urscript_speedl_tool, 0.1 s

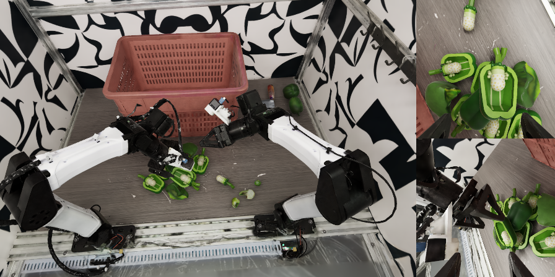R -16 614 411, -89 44 -8, 28 68 67, 51. L -125 702 375, 38 92 6, -39 22 -89, 75. Camera 841, -1 82 57, 100 2 0

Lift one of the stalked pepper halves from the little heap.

speedl(in_tool([0.000, 0.000, 0.000, 0.00, 0.00, 0.00]), a=5) # right
rq_move(115) # right
speedl(in_tool([-0.001, 0.001, 0.025, -0.02, -0.03, 0.01]), a=5) # left
rq_move(51) # left
